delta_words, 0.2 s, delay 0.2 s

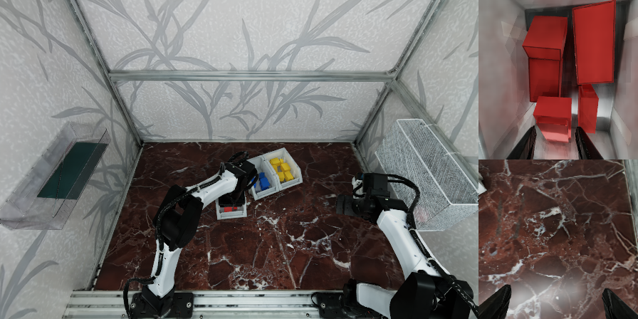R 413 767 401, 9 88 47, 98 0 -18, 91. L -40 849 457, -17 97 15, 98 16 11, 39. Camera 904, 0 78 63, 100 0 0

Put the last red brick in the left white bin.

R right 0 open 1 L left 3 up 53 near 1 tipaway 6 tipright 4 close 1
